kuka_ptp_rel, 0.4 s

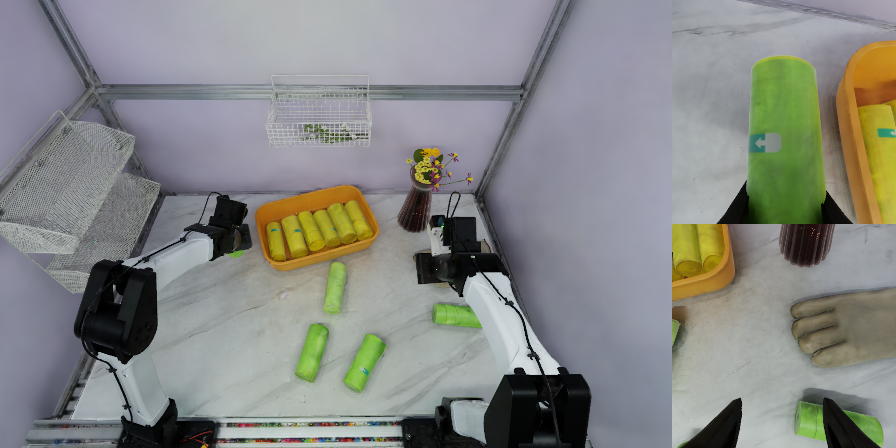R joints 0 74 59 -40 -2 -4, 336 -296 167, 55 4 -83, 7 -100 0, 58. L joints -16 109 76 -21 -18 -24, 478 221 100, 61 15 -77, 24 -97 0, 36. Camera -114 -58 883, 63 -1 -77, -1 -100 0

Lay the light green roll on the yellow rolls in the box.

R: GRIP(58.1)
L: PTP_REL {A1 -9.60, A2 10.66, A3 15.05, A4 -5.08, A5 -6.84, A6 -11.06}
L: GRIP(15.2)
